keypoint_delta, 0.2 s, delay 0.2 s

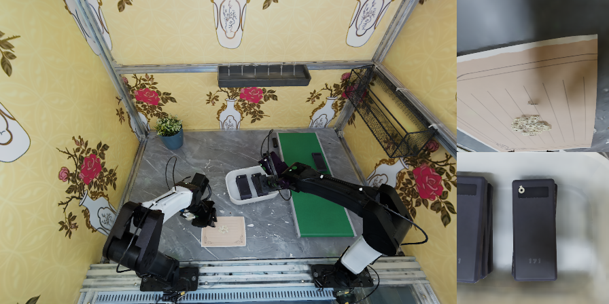R 151 746 447, -13 88 46, 97 2 22, 61. L -75 823 310, 41 91 -12, 26 1 97, 19. Camera 871, -1 77 64, 100 2 0

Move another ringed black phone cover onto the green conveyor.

R451494495504502504514496502 L500500500501500504499500496
